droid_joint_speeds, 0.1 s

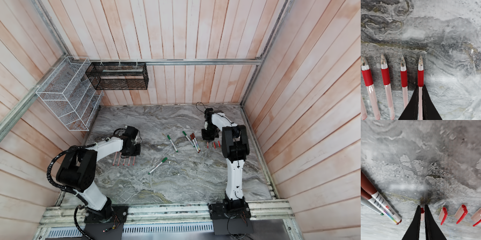R joints 7 125 95 -63 -3 7, 398 -249 20, -5 5 -100, -1 -100 -4, 9. L joints -17 99 56 -34 -4 -17, 327 216 15, 24 0 -97, 0 -100 -1, 8. Camera -122 -56 889, 63 -2 -78, -3 -100 0

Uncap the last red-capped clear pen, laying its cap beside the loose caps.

[-0.01, 0.00, 0.01, -0.03, 0.00, -0.01, 1.00, 0.00, 0.00, 0.00, 0.00, 0.00, 0.00, 1.00]
